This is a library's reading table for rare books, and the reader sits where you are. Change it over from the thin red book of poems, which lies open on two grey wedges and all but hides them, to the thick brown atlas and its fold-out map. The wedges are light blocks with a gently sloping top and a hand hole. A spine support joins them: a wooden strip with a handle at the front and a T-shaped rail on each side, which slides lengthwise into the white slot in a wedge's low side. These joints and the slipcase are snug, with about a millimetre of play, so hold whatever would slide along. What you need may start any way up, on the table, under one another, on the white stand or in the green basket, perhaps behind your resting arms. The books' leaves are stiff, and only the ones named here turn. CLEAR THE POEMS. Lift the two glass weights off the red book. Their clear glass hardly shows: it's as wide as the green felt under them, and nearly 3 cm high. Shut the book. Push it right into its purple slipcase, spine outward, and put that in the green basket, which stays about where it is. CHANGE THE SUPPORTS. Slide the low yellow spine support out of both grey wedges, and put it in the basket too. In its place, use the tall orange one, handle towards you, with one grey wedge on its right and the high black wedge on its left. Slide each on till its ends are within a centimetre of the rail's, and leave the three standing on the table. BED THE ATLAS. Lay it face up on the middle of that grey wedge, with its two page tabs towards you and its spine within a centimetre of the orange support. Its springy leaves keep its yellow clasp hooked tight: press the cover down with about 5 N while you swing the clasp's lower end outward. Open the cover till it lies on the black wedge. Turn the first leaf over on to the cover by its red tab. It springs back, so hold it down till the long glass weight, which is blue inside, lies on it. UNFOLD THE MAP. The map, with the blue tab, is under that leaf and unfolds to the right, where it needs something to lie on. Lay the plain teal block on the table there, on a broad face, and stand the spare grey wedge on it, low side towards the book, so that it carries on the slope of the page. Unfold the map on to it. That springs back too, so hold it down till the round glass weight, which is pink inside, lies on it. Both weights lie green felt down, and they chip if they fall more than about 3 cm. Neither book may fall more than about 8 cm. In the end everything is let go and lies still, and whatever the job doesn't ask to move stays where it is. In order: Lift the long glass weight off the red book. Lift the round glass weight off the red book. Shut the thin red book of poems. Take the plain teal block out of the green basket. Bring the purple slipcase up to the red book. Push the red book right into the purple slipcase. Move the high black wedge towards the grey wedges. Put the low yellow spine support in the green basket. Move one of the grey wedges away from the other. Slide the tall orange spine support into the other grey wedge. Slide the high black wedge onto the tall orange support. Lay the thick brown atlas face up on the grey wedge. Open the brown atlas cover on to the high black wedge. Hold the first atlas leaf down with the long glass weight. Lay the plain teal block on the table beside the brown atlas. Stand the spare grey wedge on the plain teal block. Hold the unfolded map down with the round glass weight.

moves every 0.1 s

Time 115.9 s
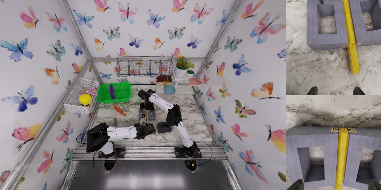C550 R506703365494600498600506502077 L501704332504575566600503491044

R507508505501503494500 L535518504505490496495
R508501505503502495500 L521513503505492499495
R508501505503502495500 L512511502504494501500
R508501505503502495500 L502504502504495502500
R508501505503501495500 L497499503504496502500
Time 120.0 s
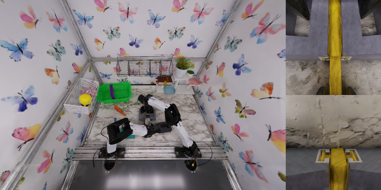C550 R508718366499600499600501500077 L510720340499572569600502499026

R500498500
hold
hold
hold
L500499500500500500476
L500500500500500500476
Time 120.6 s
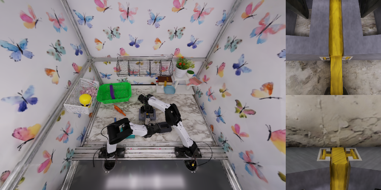C550 R508718366499600499600501500077 L510720340499572569600502499012

L500500500500500500488
L500500500500500500488
L500500500500500500488
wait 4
R498499507502500501496 L497501495500500501490
R497498513505500501500 L494502489499500503490
R497497517506500501493 L494501485
R498497520507500501495 L494500484
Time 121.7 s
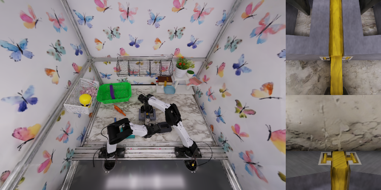C550 R507717367498600501600502501071 L510720340499572569600502500012

R498498521507500500500 L494500481
R500501522508501500500 L494500479
R499501527509501500500 L494500477
R500504530511501500500 L494500476
R500504534512502500500 L495499474499501503490
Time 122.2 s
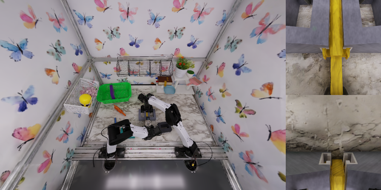C550 R507716368498600502600502502070 L510720337498571570600502501012

R500505537513502500500 L495499473498501503490
R500505541514503500500 L495499472498502503490
R500506544515503500500 L495499472498502503490
R501508545515503499500 L495499474498502502490
R502511544515503499500 L496498475497502502490
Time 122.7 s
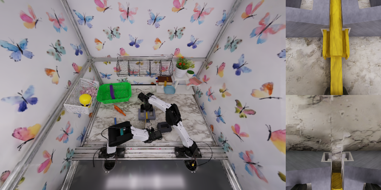C550 R506713370497600505600503504070 L509719331497570571600502503012

R502513544515504499500 L496498476497502502490
R504515543514504498500 L497498476497503502490
R505516544514505498500 L499498476497503501490
R505516546515506498500 L500498475497504501490
R505517545515506499500 L500498478497504501490
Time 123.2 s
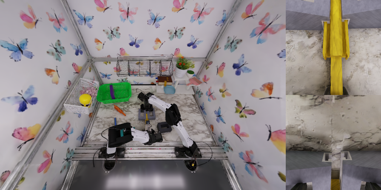C550 R506713370498600506600502506069 L509719328497570571600501503012

R505517544514506499500 L500498481497503501490
R504517533510505498500 L499498487497502500490
R501518517504503497500 L497498492
R499518509502502497500 L497498492
R499515504 L498498492
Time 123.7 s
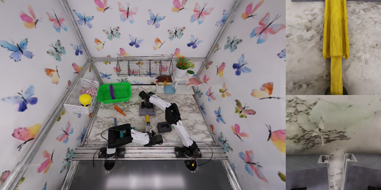C550 R509717382499598518600501501069 L510719325498571571600502500012

R499507500 L498498493
R499501499 L499499496
R499500498 L499500498
R499501498
R499501498
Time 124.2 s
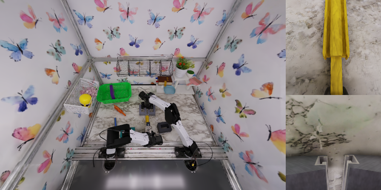C550 R508718383500598519600500500069 L510719324499572570600502500012

R499500498
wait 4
L494486497499500504490
L488472495499500508490
L489455495499500507490
L497441500502500503490
L500441505504500500490
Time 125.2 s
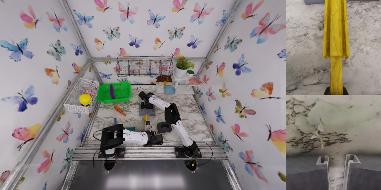C550 R508718383500598519600500500069 L507708321496575566600507499012

L498448508505500499490
L484463515505499498490
L474472522505499497490
L458478528505499497490
L448482533505499498490
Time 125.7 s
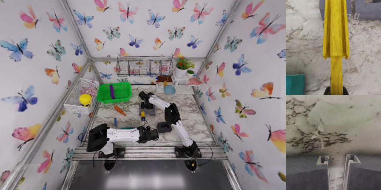C550 R508718383500598519600500500069 L496698325497575566600504501012

L447482535505499498490
L450480536505500498490
L462479537506501498490
L470480537507503499490
R502500498499500499500 L479477543508504499490
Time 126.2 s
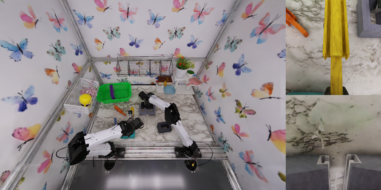C550 R508718383500598519600501500069 L474694336495576565600502506012

R504499496498500499500 L482474549509504498490
R505487493497500498500 L481471562510503498490
R506475490497500497500 L480469572511502499490
R501466496500500500500 L480468580511502500490
R497465500503500502500 L482467585512502501490
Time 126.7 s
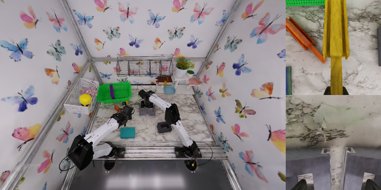C550 R508710383499598519600501500069 L461691355492577563599502511012

R496469502508501505500 L482467586512502501490
R496471505513501507500 L481469586511502502490
R490472497516502505492 L479471585510501502490
R481465495521502504492 L477473584509501503490
R467466488524502502487 L475475582509500503490
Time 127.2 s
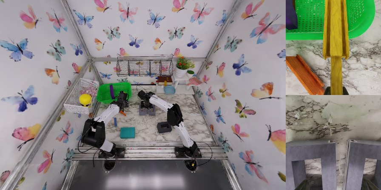C550 R506707380498597526600502500062 L453688379490578562599503512012

R461473479524502500491 L473477581508500503490
R464478479521503499490 L473479576508499503490
R471480482518504500494 L472482571507499503490
R483481491514505500494 L475485559506499504490
R490484494511504500500 L477486551506498504490
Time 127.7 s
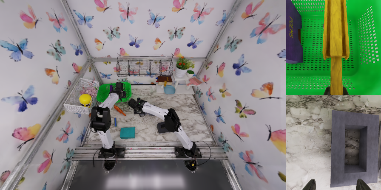C550 R489704366498590543600499506048 L444686405489577563599503514012

R498486502508505501500 L482488539506499503490
R502487506507504501500 L485489532507499503490
R503488507505503501500 L488499522504499501490
R502489506505502501500 L491507516501499500490
R502489506505502501500 L492513512495498497490
